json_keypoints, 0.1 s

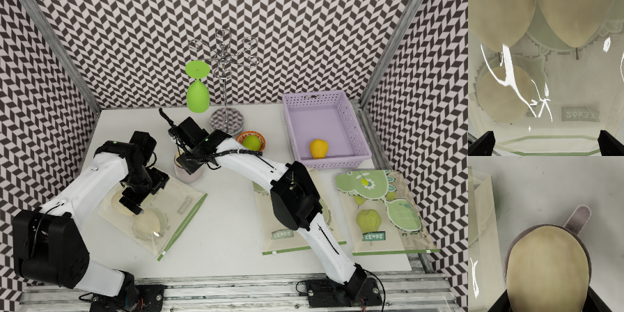R 402 138 106, 37 40 -84, 74 -67 1, 55. L 263 248 111, 0 0 -100, 83 -56 0, 92. Camera -88 -14 861, 55 0 -83, -2 -100 -2
{"right": {"points": [357.3, 90.2, 206.2, 374.4, 163.5, 105.4, 429.9, 112.8, 106.0]}, "left": {"points": [262.8, 248.2, 231.1, 309.1, 216.7, 111.2, 216.2, 279.1, 111.1]}}

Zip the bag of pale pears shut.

{"right": {"points": [355.7, 88.4, 207.0, 386.9, 148.7, 106.4, 414.0, 123.9, 106.6]}, "left": {"points": [262.8, 248.2, 231.1, 309.1, 216.4, 111.1, 216.3, 279.0, 111.0]}}
